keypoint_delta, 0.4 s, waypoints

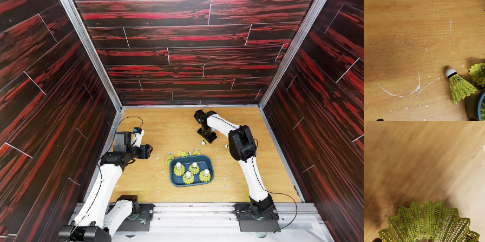R 154 855 542, 14 99 9, 64 -2 -77, 68. L -206 699 385, 29 75 59, 96 -20 -20, 64. Camera 884, -2 77 63, 100 2 0

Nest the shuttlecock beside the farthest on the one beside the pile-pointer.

R503505499505500489488502510 L500500500496501501504499499
